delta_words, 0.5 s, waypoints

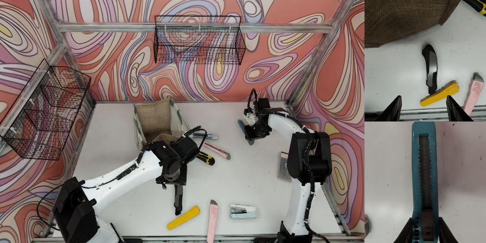R 328 832 582, -6 96 26, 97 0 24, 34. L -35 737 329, 1 98 22, 100 0 -6, 58. Camera 888, 0 77 63, 100 0 0

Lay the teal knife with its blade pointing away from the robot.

R right 40 up 3 away 55 tipaway 1 cw 16 close 34 L right 12 down 69 near 29 tipnear 3 ccw 1 close 1
